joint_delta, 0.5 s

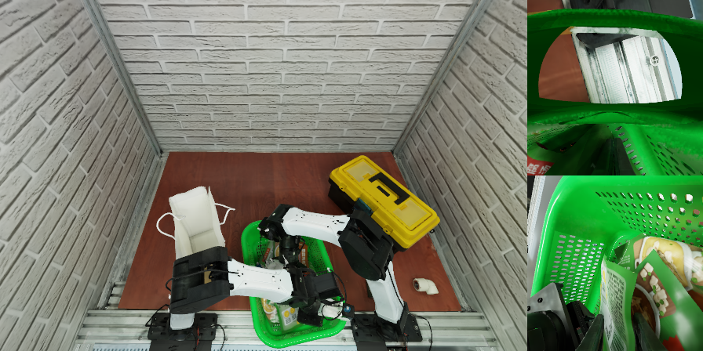R joints 55 121 88 -87 -36 -74, 86 -10 78, -72 2 -69, 61 49 -62, 25. L joints -81 107 64 -24 10 22, 31 -107 28, -13 -41 -90, -96 26 1, 0. Camera -121 59 883, 63 1 -78, 1 -100 0

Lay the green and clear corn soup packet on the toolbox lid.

R500504504500497500493 L501490496502504503500
